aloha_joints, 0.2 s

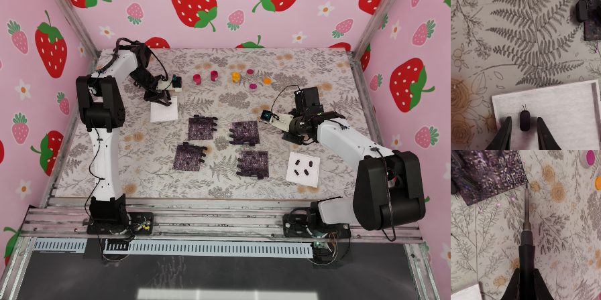R joints 14 78 43 -25 -1 -61, 312 -230 80, 50 14 -85, 84 -32 44, 15. L joints -3 142 122 -70 24 89, 472 215 21, -2 -40 -92, -100 3 1, 27. Camera -168 -40 832, 46 2 -89, 2 -100 -2
[-0.051, 2.478, 2.128, -1.215, 0.414, 1.547, 0.28, 0.239, 1.353, 0.754, -0.437, -0.016, -1.061, 0.15]

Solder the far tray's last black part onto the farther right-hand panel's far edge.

[-0.052, 2.481, 2.128, -1.216, 0.413, 1.547, 0.28, 0.239, 1.353, 0.754, -0.437, -0.016, -1.061, 0.00]
